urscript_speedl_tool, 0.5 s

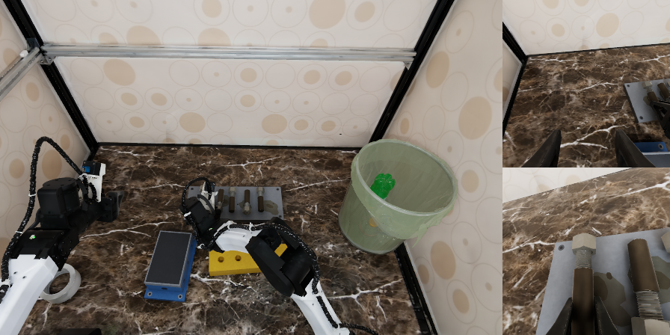R -142 835 540, -18 53 83, 96 26 5, 20. L -358 643 448, 8 51 85, 99 3 -11, 52. Camera 881, 2 76 65, 100 -3 0

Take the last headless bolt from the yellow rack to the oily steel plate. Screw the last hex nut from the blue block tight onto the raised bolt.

speedl(in_tool([0.001, -0.001, 0.000, 0.00, 0.00, 0.00]), a=5) # right
rq_move(233) # right
speedl(in_tool([0.000, 0.000, 0.000, 0.00, 0.00, 0.00]), a=5) # left
rq_move(115) # left
